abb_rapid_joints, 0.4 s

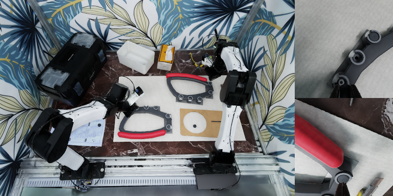R joints -9 136 123 -76 0 -30, 462 -376 68, 0 -1 -100, 36 -93 1, 0. L joints -35 90 46 -8 13 16, 300 57 74, 36 -52 -78, -81 -58 1, 16. Camera -114 6 887, 49 -1 -87, -4 -100 -1
T_ROB_R: MoveAbsJ [-8.5,135.7,123.1,-75.9,0.3,-29.7], vmax, fine, tool0;
T_ROB_R: g_MoveTo 0.0;
T_ROB_L: MoveAbsJ [-34.8,90.5,46.4,-7.7,12.5,16.3], vmax, fine, tool0;
T_ROB_L: g_MoveTo 16.3;

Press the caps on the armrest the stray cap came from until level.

T_ROB_R: MoveAbsJ [-9.0,136.3,121.6,-74.8,0.0,-29.6], vmax, fine, tool0;
T_ROB_L: g_MoveTo 9.2;
